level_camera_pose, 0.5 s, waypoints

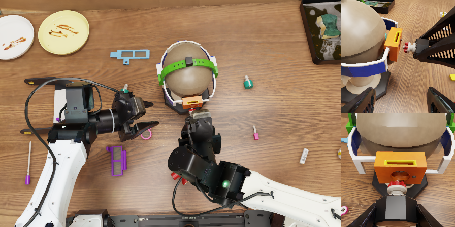R 43 728 227, -11 45 88, 99 -1 13, 35. L -70 696 239, 88 37 28, 30 1 -95, 49. Camera 888, -3 94 33, 100 3 0
R511682307489545588599499513035 L483674310588537528530501405049

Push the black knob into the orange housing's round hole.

R512683306489546588599499513000 L483674310589537528530500405050
